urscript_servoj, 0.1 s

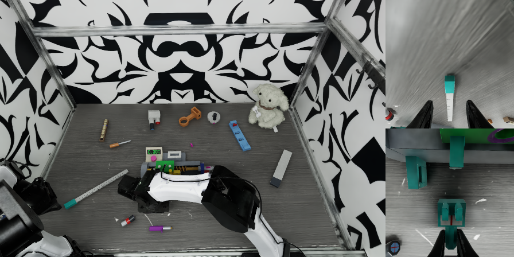R joints 68 124 92 -53 12 66, 194 82 32, 22 1 -98, 2 -100 -1, 13. L joints 45 85 52 -56 13 -83, 196 438 68, 14 -18 -97, 80 60 1, 39. Camera -130 -47 861, 64 -1 -77, -1 -100 0
servoj([1.1862, 2.1584, 1.6051, -0.9324, 0.2058, 1.1600]) # right
rq_move(217) # right
servoj([0.7800, 1.4870, 0.9095, -0.9760, 0.2227, -1.4539]) # left
rq_move(144) # left

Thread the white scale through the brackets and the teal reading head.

servoj([1.1767, 2.1773, 1.6405, -0.9546, 0.2345, 1.1535]) # right
rq_move(255) # right
rq_move(143) # left
